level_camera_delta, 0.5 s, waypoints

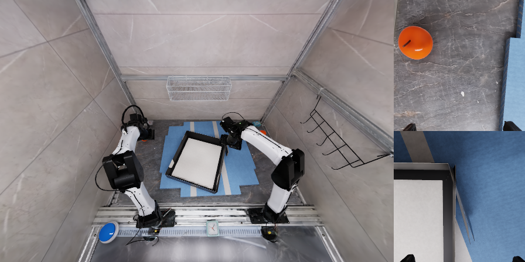R 214 648 419, 6 97 23, 95 1 -30, 84. L -341 652 489, -7 91 41, 99 2 13, 70. Camera 799, 0 77 64, 100 0 0

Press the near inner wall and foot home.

L419546577520475503509
